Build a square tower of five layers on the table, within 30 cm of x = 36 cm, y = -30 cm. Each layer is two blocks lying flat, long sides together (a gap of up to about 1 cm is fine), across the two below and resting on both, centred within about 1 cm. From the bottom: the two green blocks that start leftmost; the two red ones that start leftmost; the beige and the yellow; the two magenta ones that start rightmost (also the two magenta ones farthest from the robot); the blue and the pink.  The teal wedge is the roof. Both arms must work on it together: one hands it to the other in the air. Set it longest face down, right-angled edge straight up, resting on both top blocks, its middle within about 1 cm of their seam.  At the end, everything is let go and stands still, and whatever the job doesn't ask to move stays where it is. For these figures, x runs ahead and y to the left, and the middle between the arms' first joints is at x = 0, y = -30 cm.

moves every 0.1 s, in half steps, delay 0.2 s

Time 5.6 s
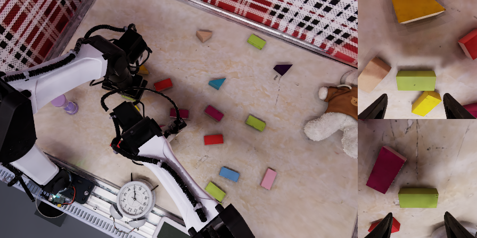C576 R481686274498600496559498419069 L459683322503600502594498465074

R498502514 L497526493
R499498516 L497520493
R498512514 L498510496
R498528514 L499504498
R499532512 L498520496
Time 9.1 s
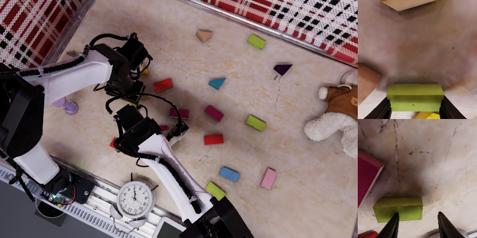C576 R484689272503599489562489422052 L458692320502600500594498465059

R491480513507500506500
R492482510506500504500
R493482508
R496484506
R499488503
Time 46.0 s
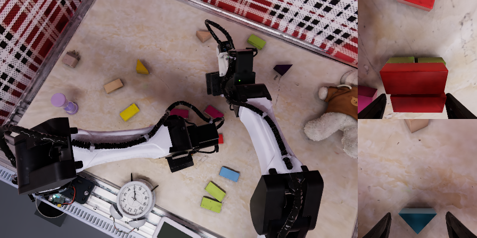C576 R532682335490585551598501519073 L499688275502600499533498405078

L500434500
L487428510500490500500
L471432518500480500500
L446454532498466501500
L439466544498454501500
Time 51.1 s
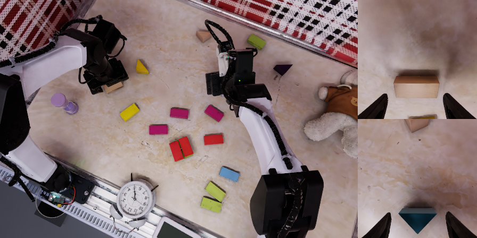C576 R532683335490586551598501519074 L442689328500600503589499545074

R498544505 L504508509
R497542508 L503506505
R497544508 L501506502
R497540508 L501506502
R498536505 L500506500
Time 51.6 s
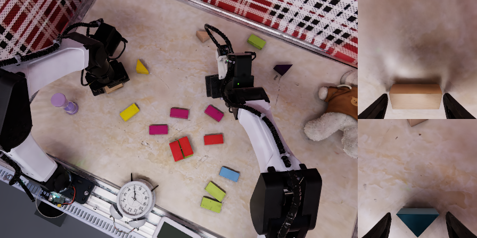C576 R532686335490585552598500519074 L443691329501600504589498545074

R497530503 L500504500498502501478
R497528503 L500500500500502500478
R498528501 L500498500500502500487
R498526501 L501498502500500500493
R497518499 L501498502500500500493
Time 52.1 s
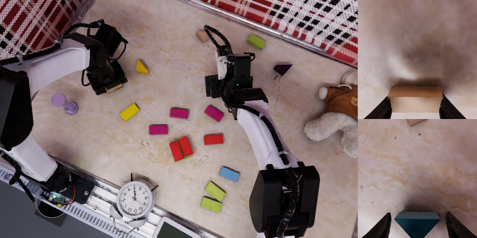C576 R532688335490585552598500519074 L443692329500600504589498545059

R498506501 L500498500500500500493
R499496503 L500468500
R499496503 L500438500
L500434500
R498496501502500499479 L515436491504502498490
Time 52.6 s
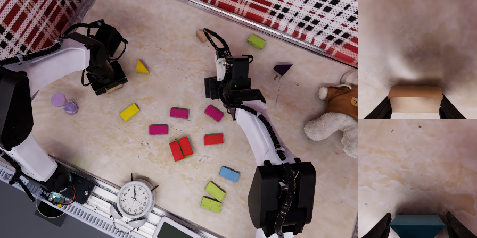C576 R532691335490585551598500519074 L443691329500600502589499545059

R497496499502500499479 L529446473
R499468498502500499488 L540458462501504497490
R501438497 L549466458
R503408497 L548472456501502497504
R503408497 L533478467
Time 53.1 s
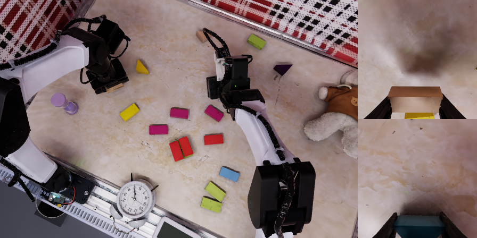C576 R531691335489585551598500519057 L447684326500600502590499543059

R509404487504500500506 L538476458502498499490
R518412472506500499500 L547474449
R527428450 L561472436504500498490
R536446435 L566472432504500498504
R537452432 L562472434
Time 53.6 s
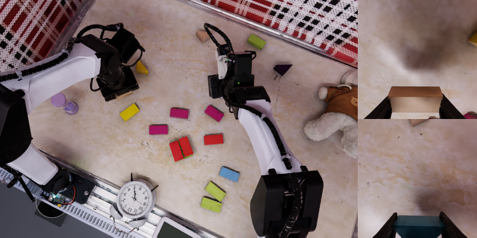C576 R532683331490586549598501519057 L457683318500600502592499540059

R546450441509500500500 L561474436502496499490
R546446448513500500500 L559472437
R544444449513500500500 L562470438504496498490
R540452448513498500500 L563466442504496498504
R539460447513496500500 L567466445505498496500
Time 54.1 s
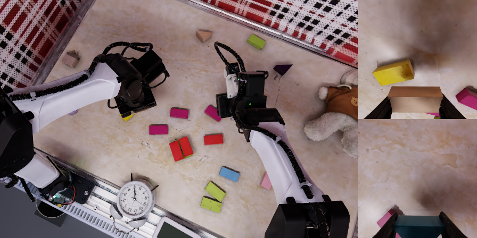C576 R539682314490588546598502518057 L469681305500600501593500537059

R530478464513496500500 L567468445503496497490
R523494483513498499500 L564474444502496499490
R512488503513498499500 L563478442501496502490
R510480511513498499500 L562482438499498503504
R509472514511498499500 L559484437
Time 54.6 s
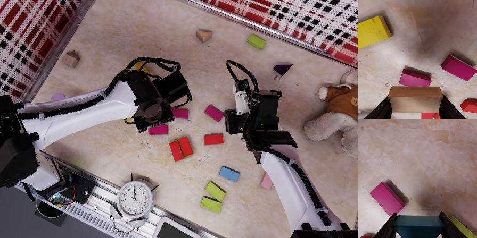C576 R543684305490588547598502519057 L484677294503600503594496534059

R509474509509498500500 L554482442501498502490
R508476507507498501500 L538486458
R510476507507498501500 L530492464
R509476505506500499500 L526496470500496504504
R504478505506500499500 L528498469
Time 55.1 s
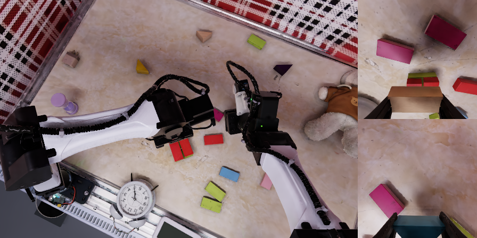C576 R543683306489586549598501519057 L495675284503600503594496533059

R502482504 L526498470502498504490
R501490502 L514496478
L508500488
R499504498 L502504495503498501504
R499504498 L502510495
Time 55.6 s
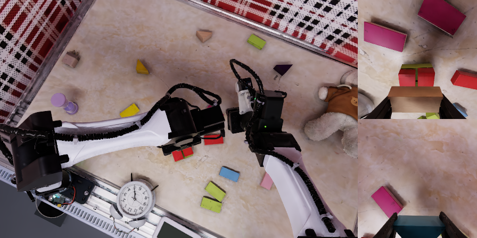C576 R544680307489585552598501520057 L499676280502600503594497533059

R499504498 L502514495503498501490
R499504498 L502520495
R499504498 L499522494
R501504497 L499516494502500504504
R501504497 L499510494
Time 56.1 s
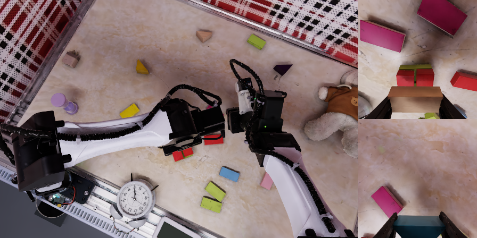C576 R544680307489585552598501520057 L499678280502600503594497534059

R499504498 L499506494503500501490
L499502494
L499502494
L499502494501500502504
L497500495
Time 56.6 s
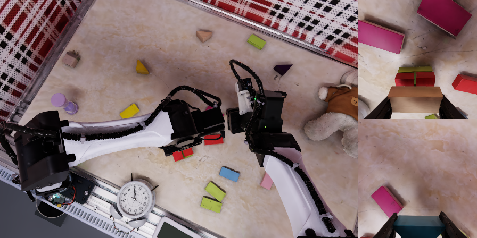C576 R544680307489585552598501520057 L499680280502600503594497534059

L497500499501500502490
hold
hold
L496500502501500502504
L497500499
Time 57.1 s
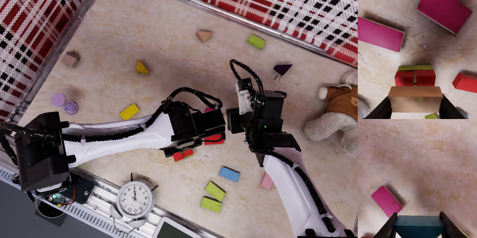C576 R544680307489585552598501520057 L500679279502600503594497534059

L497500499501500502490
hold
hold
L497500499500500500504
hold
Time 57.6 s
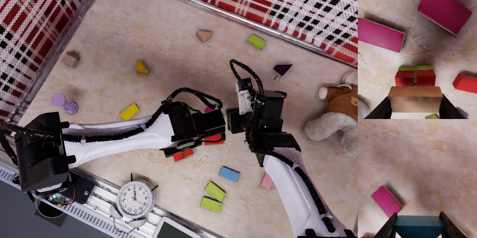C576 R544680307489585552598501520057 L499679279501600504594497534059

L500500500500500500490
L500500500
hold
L503512501500500500504
L502524499
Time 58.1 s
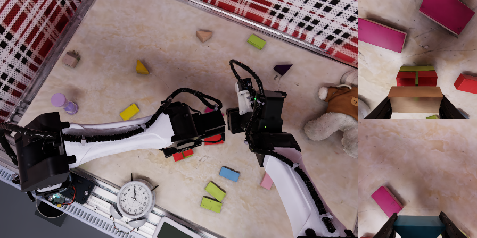C576 R544680307489585552598501520057 L499680279501600503594498534059

L503528501500500500490
L505528502
L508520503
L510510502501500497504
L508506503
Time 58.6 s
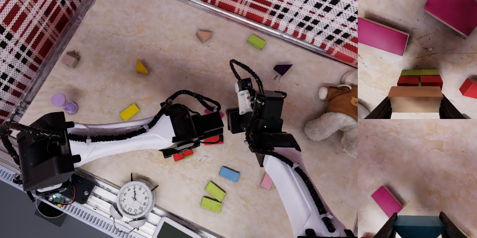C576 R544680307489585552598501520057 L498683279499600503594499534059

L508506503501500497490
L507506501
L507506501
L505506502501500497520
L503504501500500500521
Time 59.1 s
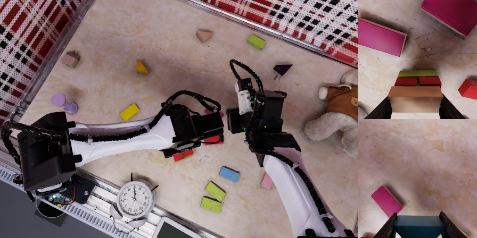C576 R544680307489585552598501520057 L499683279501600503594498534059

L500502500500500500516
hold
hold
hold
L500466500
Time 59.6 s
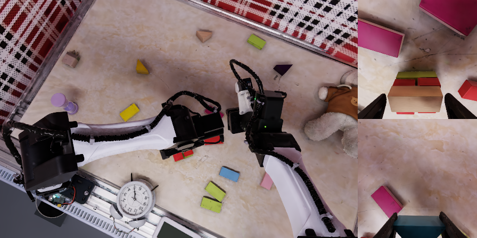C576 R544680307489585552598500520057 L499684279501600503594498534078

L500434500
L490422507500498500500
L480418514501496497500
L450440525500490500500
L435454537499486498500
L423470549501484497500
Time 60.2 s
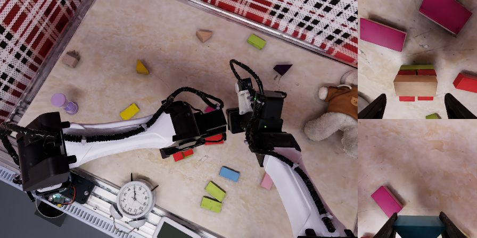C576 R544680307489585552598500520057 L498677279500600503594499534078

L420484550499484498500
L430492548501486497496
L439496548502488495500
L441498549503488492500
L440498552505488491500
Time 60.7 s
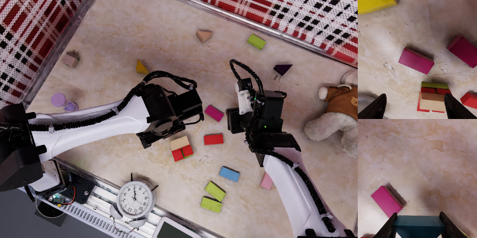C576 R544680307489585552598500520057 L482677288496600502589502546075

L443498553505488491500
L445500552505488491500
L445502552505490491500
L445500548505490491500
L462494537505494491500
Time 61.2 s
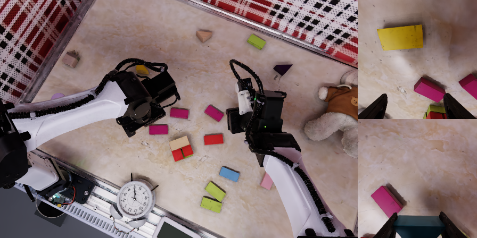C576 R544680307489585552598500520057 L469681297496600501583503556075

L471492533507496490500
L476494529505498491500
L473496528506496493500
L477494526506496493500
L485490520506498493500
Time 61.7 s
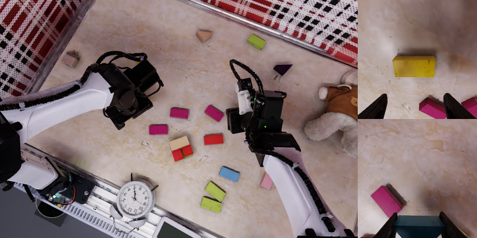C576 R544680307489585552598500520057 L461683302497600501579502561075

L492492517506500493500
L495496513506502493500
L494500511504502494500
L494502511504500494500
L495502513504500494500
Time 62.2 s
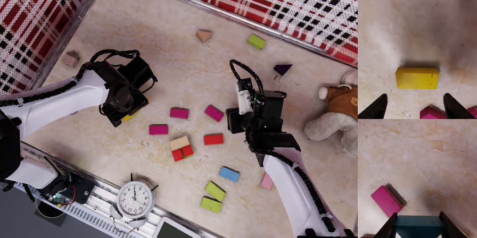C576 R544680307489585552598500520057 L458685304497600502578501562075

L497500512504500494500
L498496510
L500494509
L499494507
L498492505
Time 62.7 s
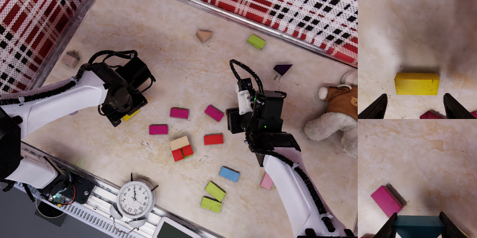C576 R544680307489585552598501520057 L458686305498600503578499563075

L498492505
L497492503
L501492502
L503494501
L504494500
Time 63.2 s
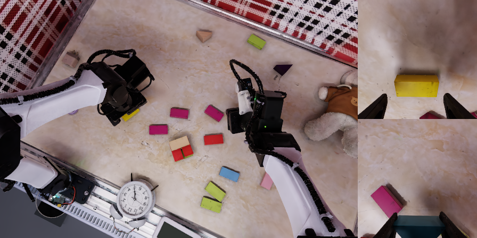C576 R544680307489585552598501520057 L457686305499600503578499562075

L502498499
hold
hold
hold
hold
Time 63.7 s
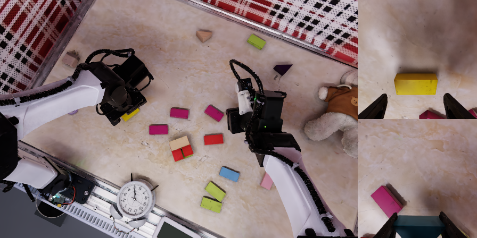C576 R544680307489585552598501520057 L458686305500600504578498562075

R513500500 L501518502
R525500502 L499538503
R536500501 L501542502
R540498501 L501540502
R523496502 L503530503
R506494504503492501500 L501522502
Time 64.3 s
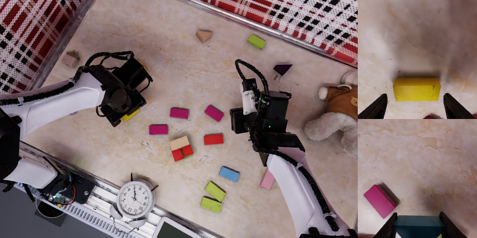C576 R549681306491586551599500517057 L458689305501600504578496562075

R495494504503492501500 L501516502
R494494505503492501500 L499516498
R495494504503494501500 L497516497495500504500
R495494504503494501500 L497516497495500504500
R495494504 L497512497495500504477
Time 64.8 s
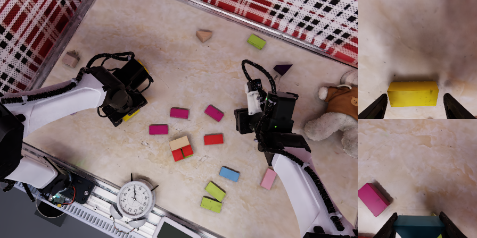C576 R550681306490585551598500518057 L458690306502600505578495562075

R497494503 L500506500499500503477
R499496503 L501500502501500502488
L501500502500500500493
L501500502500500500493
L501500502500500500493
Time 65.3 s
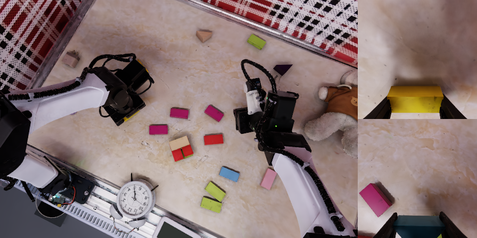C576 R550680307489585552598501520057 L458692306500600503578498562060

L501470502
L500438500
L500426500
L513430485502504499490
L523444469500506500490
L540460453500510500490
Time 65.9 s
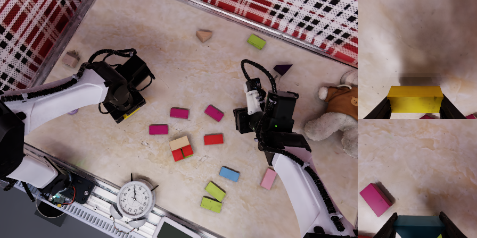C576 R550680307489585552598501520057 L459685307500600504578498562060

L555468443500512500490
L562468443502510499490
L563464446502508499490
L560464448502506499490
L557468447500506500490
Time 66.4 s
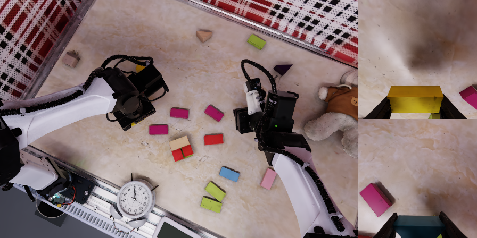C576 R550680307489585552598501520057 L469680297501600503584498554060

L554472444499508503490
L555474443499508503490
L557476443499508503490
L555478443499508503490
L555482443500508504490
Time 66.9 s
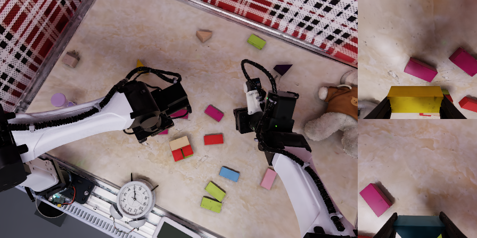C576 R550680307489585552598501520057 L483675287502600504589496546060

L555484443500508504490
L554486442500508504490
L550488446501508502490
L532490461
L525494469502504504490
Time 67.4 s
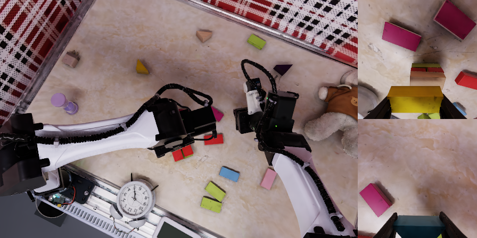C576 R550680307489585552598501520057 L496674277502600503593497538060

L522498472
L524500471502504504490
L520502473
L511498482
L504500489
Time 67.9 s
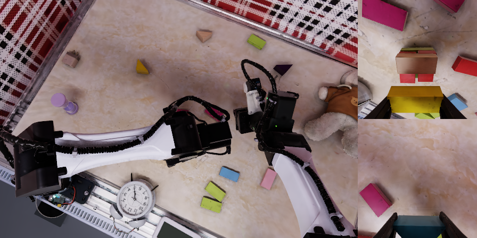C576 R550680307489585552598501520057 L502675271502600503594497534060

L499504494
L499510494
L499516494
L499520494
L497520493
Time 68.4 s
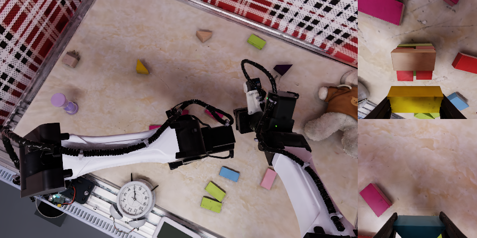C576 R550680307489585552598501520057 L503675271502600503594497534060

L497514493
L497510495
L497506495
L495506494
L495506494
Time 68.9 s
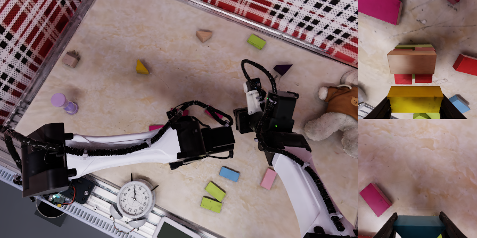C576 R550680307489585552598501520057 L503677271502600503594497534060

L495506494
L495504494
L497502497
hold
hold
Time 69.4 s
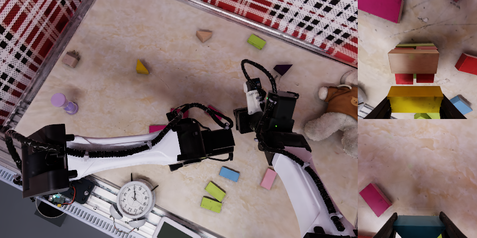C576 R550680307489585552598501520057 L503678270501600503594498534060

hold
R498500514 L499514503
R494500529 L497530503
R489500552 L497528503
R482508561 L502520504
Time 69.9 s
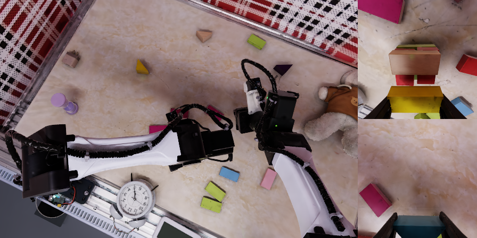C576 R550679309489584552598500520057 L502680270500600504594498534060

R479522560 L503508516
R472534555 L497502528
R475548531494500501500 L494502525
R481554511 L494500520
R487542500 L497502512
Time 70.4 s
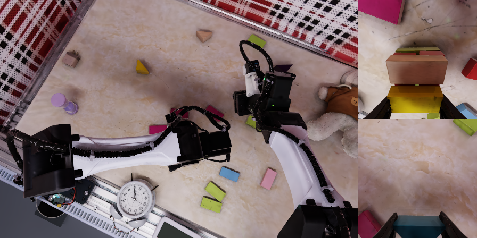C576 R549681321490584553598500519057 L502682271500600504594498535060

R487524501 L501506506
R487516501 L501508506
R487516501 L502508508
R487516500 L502506508
R487516500 L499506507
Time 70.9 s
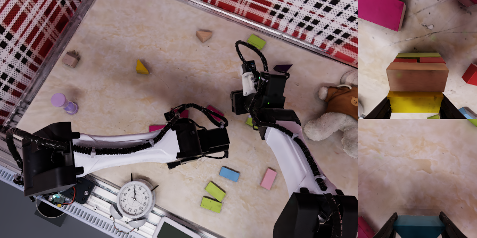C576 R549684321490585552598500519057 L501683272501600504594498535060

R488516497 L499504507498502501520
R491516495 L499504507498502501520
R497510495 L499502507498502501515
R501504497 L499502507
L499500507
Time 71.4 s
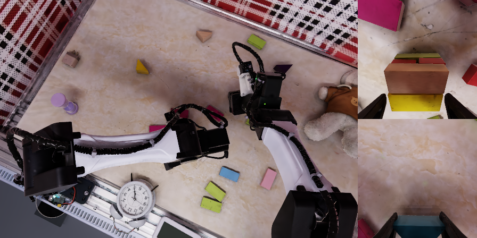C576 R547686321490585551598500519057 L501684272501600504594498534078

hold
L500470500
L501438497
L501436497
L499442512499506498500
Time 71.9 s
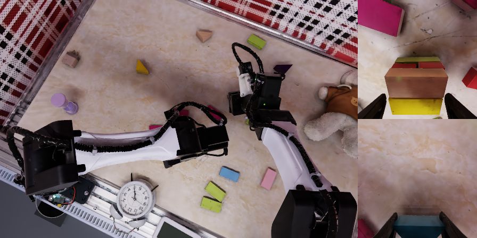C576 R547686321490585552598500519057 L501682273500600504594499534078

L489452525499512498500
L489458547499522498500
L494462562500528496500
L497472570500536496500
L497482570499540498500
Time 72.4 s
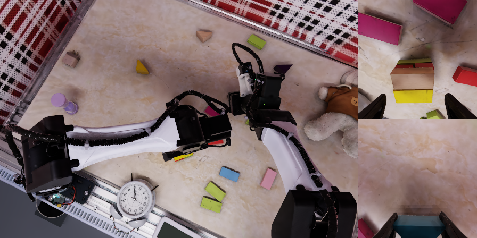C576 R547686321490585552598500519057 L501676280500600504596499528078

L498498567500542500496
L497510565498542501500
L496516563498542501500
L502514561499540498500
L505506544499530498500
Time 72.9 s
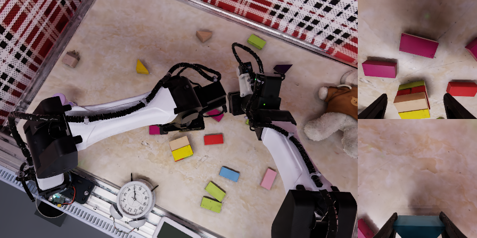C576 R547686321490585552598500519057 L500677296500600503600499507075

L509506533500526496500
L512508525500522496500
L511512524500520496500
L512512525500516496500
L514506520501510493500
